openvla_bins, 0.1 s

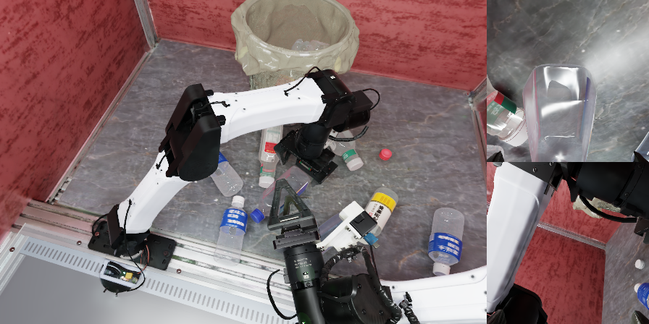R 73 55 478, -17 -88 44, 29 38 88, 82. L 135 23 692, -5 57 82, 71 60 -37, 82. Camera 701, 0 -52 -85

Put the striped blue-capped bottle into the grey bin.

128 128 128 128 128 128 234 128 131 135 128 127 128 228
